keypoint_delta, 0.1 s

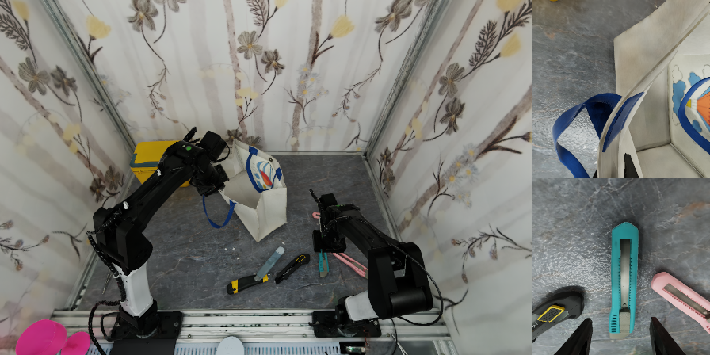R 212 836 349, 0 100 -1, 100 0 -2, 51. L -158 680 501, 14 96 25, 86 -25 44, 13. Camera 892, 1 78 63, 100 -1 0

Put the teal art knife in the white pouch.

R500527496505501501496500501 L501501501489503495511496506
